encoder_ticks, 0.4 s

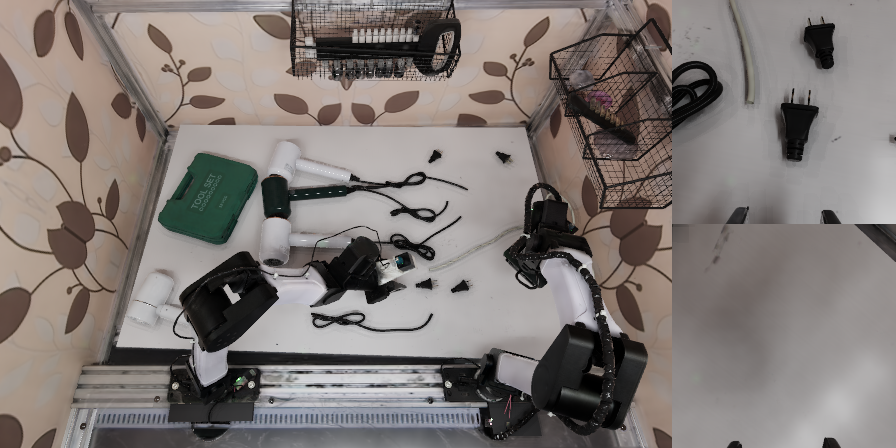R joints -15 74 48 -47 11 35, 245 -407 94, 22 -26 -94, -79 -62 -1, 33. L joints -56 110 53 19 20 16, 228 -118 54, 15 -79 -59, -98 -18 -1, 31. Camera -91 20 946, 47 1 -88, 0 -100 -2
1872,2893,2597,1511,2174,2444,33,1414,3301,2651,2260,2272,2225,31

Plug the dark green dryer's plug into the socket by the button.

1872,2893,2597,1511,2174,2444,34,1402,3306,2656,2275,2255,2209,32
